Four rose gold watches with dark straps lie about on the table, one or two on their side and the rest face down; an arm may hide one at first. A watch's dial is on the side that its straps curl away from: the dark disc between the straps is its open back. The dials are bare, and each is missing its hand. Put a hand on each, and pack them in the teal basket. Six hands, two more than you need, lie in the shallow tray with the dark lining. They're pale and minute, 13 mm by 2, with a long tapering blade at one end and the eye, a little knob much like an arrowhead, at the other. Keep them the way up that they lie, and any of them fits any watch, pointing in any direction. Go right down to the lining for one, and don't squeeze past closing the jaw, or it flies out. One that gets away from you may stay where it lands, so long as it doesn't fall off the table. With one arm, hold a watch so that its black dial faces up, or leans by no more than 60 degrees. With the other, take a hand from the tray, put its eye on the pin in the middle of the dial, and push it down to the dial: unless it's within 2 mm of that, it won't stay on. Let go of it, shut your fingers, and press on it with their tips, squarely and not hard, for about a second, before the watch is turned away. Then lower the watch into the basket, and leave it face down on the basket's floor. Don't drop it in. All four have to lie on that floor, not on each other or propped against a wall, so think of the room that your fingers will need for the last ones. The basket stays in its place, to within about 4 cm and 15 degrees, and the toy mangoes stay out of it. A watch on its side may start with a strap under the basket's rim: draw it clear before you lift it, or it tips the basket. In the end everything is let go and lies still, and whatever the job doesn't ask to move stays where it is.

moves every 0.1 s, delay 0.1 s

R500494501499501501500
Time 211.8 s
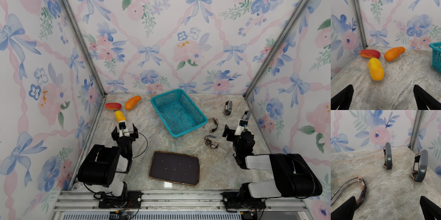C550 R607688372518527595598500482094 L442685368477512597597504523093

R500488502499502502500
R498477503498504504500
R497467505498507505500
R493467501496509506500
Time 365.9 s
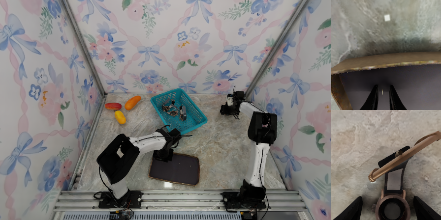C550 R616715422500587550600500498075 L499710326501600499598499480018

hold
R500500499499500500495 L500501500500500500495
R500500499499500500495 L500502500500500500495
R500500499499500500490 L500502500500500500491
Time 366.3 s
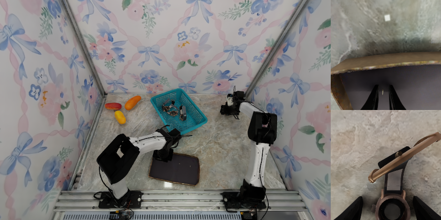C550 R616715422500587550600500498070 L499710326500600500598500480014

R500499499499500500490 L501501500500500500493
R500499499499500500490 L501501500500500500495
R499499499499500500490 L501501500500500500495
R499499499499500501490
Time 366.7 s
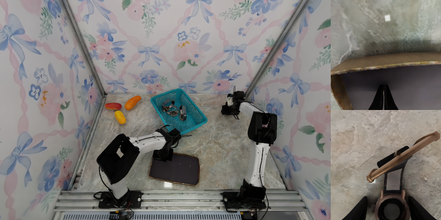C550 R616715422501587550600500498056 L499710327500600500598500480000

R499499499500500501490
R499499500500500500490
R499499500500500500490 L501500499
R498485499500500501495 L501489499500500500505
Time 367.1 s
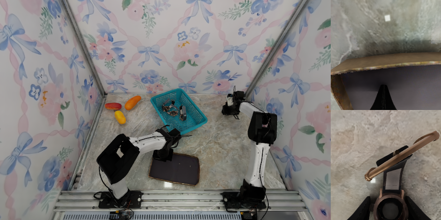C550 R616715422501587549600500498050 L499710327500600500598500480000

R497473499500500501495 L501477499
R485455492502500507495 L500465495500500498500
R473439488505501512505 L500453492501501497500
R466433484508501515500 L499454487502501495500
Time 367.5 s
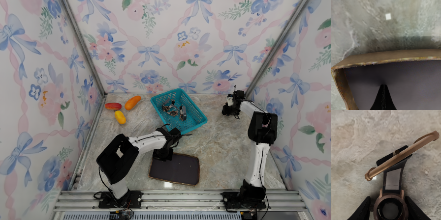C550 R615712418498590544600504497050 L498706326500600498598500480000

R462431483510501517500 L497459485502501495500
R458440483510500518500 L496468482502501495500
R467458489508500514500 L497477486501500497500
R468465487507500514500 L496480486501500496500
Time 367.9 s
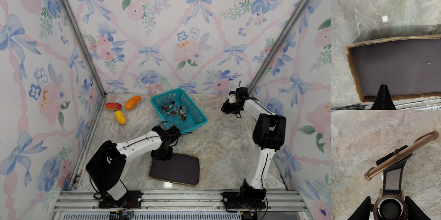C550 R605698412486586548598518495050 L498697322505600501597495478000

R467464485507500515500 L495482484501501496500
R463458481509500517500 L494480481501501495500
R470455491511500514500 L496482485501501496500
R469451493513500515500 L498481486501501495500
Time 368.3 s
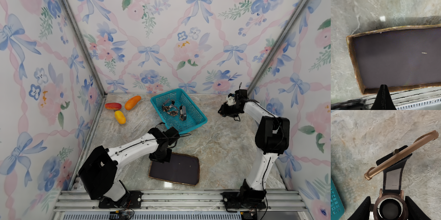C550 R597695404476585546595531493050 L497693318509600502597492476000

R468451493514501516500 L498482486501501495500
R464453485512501518500 L498479484501501494500
R469457491512500514500 L498481487501501495500
R469453493513499515500 L500479489501501494500
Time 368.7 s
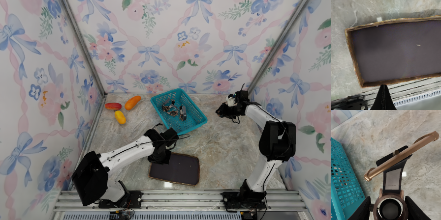C550 R589689398466580549590543491050 L497690315513599503596488475000

R468453491514500516500 L502477490502501494500
R465452484513500518500 L504472489502502492500
R471456490513499514500 L504474492503501493500
R466448488514499518500 L508464495503502491500
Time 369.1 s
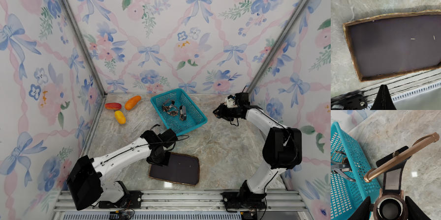C550 R581682392457574552583555491050 L497686313517599502595485473000

R460444482515500522500 L513455497504503489500
R452440471514499526500 L518443497505504486500
R448433468515499528500 L519437496506505484500
R450430470516499530500 L518436495505506485500
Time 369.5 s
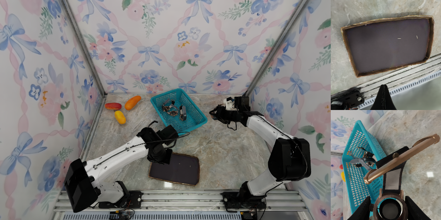C550 R570673383445562556571570492050 L502674313526596505592477470000

R453433470515499531500 L516437493505507485500
R458439471513498529500 L513443492504507487500
R463443474512498528500 L511450491504507488500
R469447478512498524500 L508458491503506490500
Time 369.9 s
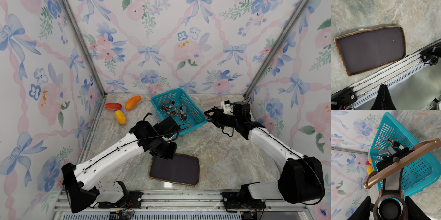C550 R557662372432544559551586495050 L507658313539592508587466464000

R471448477512498524500 L508459491503506490500
R471447475512498524500 L510458492504506489500
R475450476512498522500 L510461493504506489500
R476448475512498523500 L510459493504506489500
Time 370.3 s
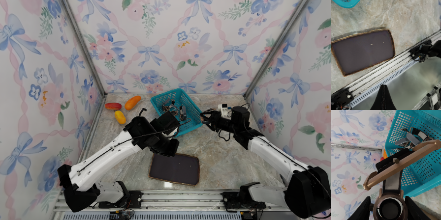C550 R548656364424531557534594495050 L510648312547588508582460460000

R478447474513498524500 L511458493504506488500
R481451476512499522500 L510460494504506489500
R482448473512499524500 L511459494504506488500
R483445471513499526500 L512457494504506488500
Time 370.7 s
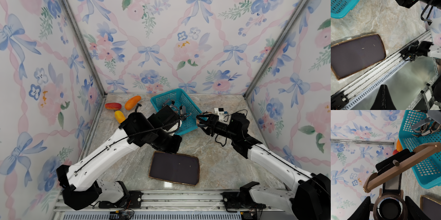C550 R540650356418517555518598496050 L514639311554584509577454456000

R488449474513499523500 L511462494504506489500
R490447471513498525500 L511461494505506488500
R491445469512498527500 L511461494505506488500
R494450471512499524500 L509465494505506489500
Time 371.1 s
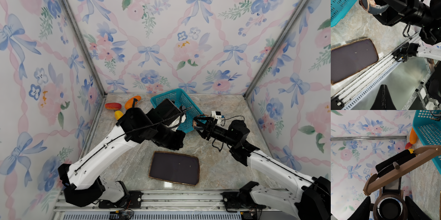C550 R534644348415502552501600497050 L517630311561579508572449453000

R496448466512498526500 L510465495505506489500
R499445464512498528500 L511466495505506489500
R502450469512499525500 L509470495505505490500
R504448465511498527500 L510471495505505490500
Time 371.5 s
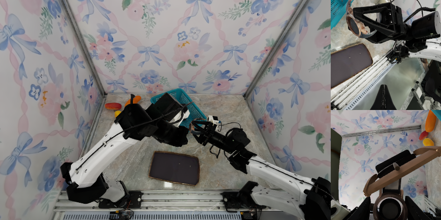C550 R529639338413487547484599498050 L521624312567574508567445449000

R508447462510498529500 L511472495505505490500
R511453467510498526500 L510473496505504490500
R514452465509497527500 L511475496505504490500
R518454468509498527500 L510477497505504490500
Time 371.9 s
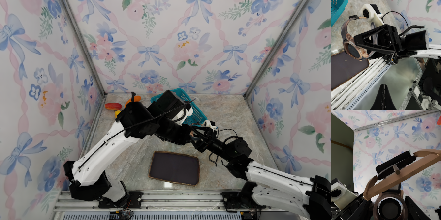C550 R527633331414472544469595498050 L523621311569572507564444447000

R518456466508498526500 L511476498505503490500
R519458467508498525500 L511478498505503490500
R522460472507499523500 L510479498505503491500
R523464476506500522500 L509480497505502491500
